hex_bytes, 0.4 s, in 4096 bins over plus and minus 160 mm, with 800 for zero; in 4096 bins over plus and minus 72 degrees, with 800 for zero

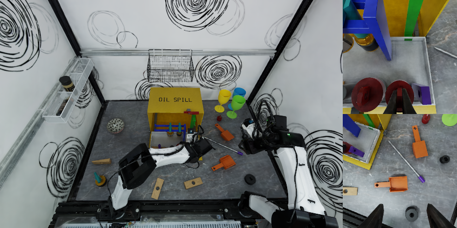R 372 671 367, -17 89 43, 93 0 36, 63. L 113 807 428, 3 73 68, 100 -2 -1, 6. Camera 901, 1 77 64, 100 -1 0

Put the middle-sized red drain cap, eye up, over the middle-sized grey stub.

8008008008008008004BF7D083D827800800800FFF
